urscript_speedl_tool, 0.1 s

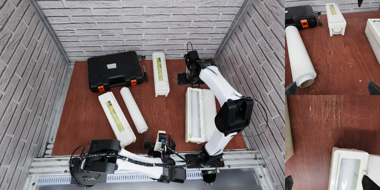R 280 714 513, 12 94 33, 99 -11 -3, 97. L 90 738 202, 7 34 94, 100 2 -8, 97. Camera 878, 1 86 51, 100 -1 0

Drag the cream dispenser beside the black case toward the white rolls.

speedl(in_tool([0.055, -0.075, 0.035, 0.06, 0.10, -0.04]), a=5) # right
rq_move(0) # right
speedl(in_tool([0.000, 0.000, 0.000, 0.00, 0.00, 0.00]), a=5) # left
rq_move(1) # left
